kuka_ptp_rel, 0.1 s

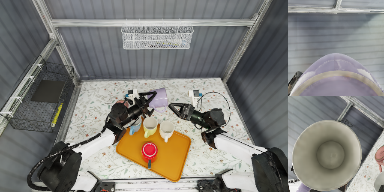R joints 19 74 30 59 -44 68, 296 -76 291, 42 89 18, 54 -8 -84, 97. L joints -34 81 43 48 24 -96, 321 5 312, 51 -85 15, -5 14 99, 84. Camera -118 60 882, 63 -1 -78, -2 -100 -1

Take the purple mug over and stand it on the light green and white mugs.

R: PTP_REL {A1 0.54, A2 0.51, A3 0.78, A4 -0.45, A5 0.61, A6 -0.07}
R: GRIP(97.3)
L: PTP_REL {A1 0.01, A2 -0.03, A3 -0.10, A4 0.05, A5 0.01, A6 -0.02}
L: GRIP(43.3)
